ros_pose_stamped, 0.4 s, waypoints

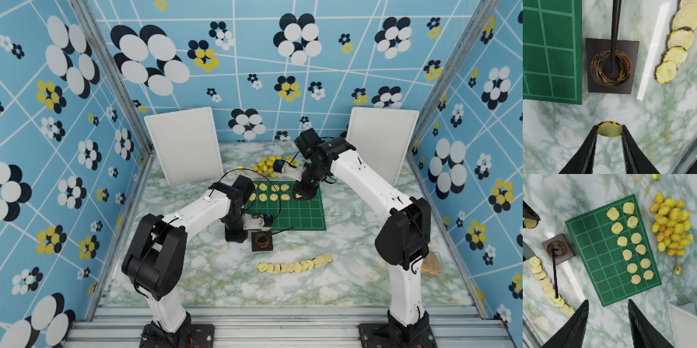R 389 -53 161, 16 26 -95, 92 -38 5, 50. L 282 139 61, 1 -10 -99, -99 -10 0, 32. Camera -114 62 882, 62 1 -78, 0 -100 -1
right_pose: {position: {x: 0.3893, y: -0.0527, z: 0.1611}, orientation: {x: -0.819, y: -0.553, z: -0.140, w: 0.065}}
right_gripper: {position: 0.0504}
left_pose: {position: {x: 0.2823, y: 0.1392, z: 0.0610}, orientation: {x: 0.742, y: -0.668, z: 0.038, w: 0.037}}
left_gripper: {position: 0.0316}

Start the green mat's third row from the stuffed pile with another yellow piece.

right_pose: {position: {x: 0.2672, y: 0.0167, z: 0.1556}, orientation: {x: -0.779, y: -0.614, z: -0.096, w: 0.079}}
right_gripper: {position: 0.0514}
left_pose: {position: {x: 0.3677, y: 0.1479, z: 0.0621}, orientation: {x: 0.777, y: -0.624, z: 0.060, w: 0.058}}
left_gripper: {position: 0.0208}
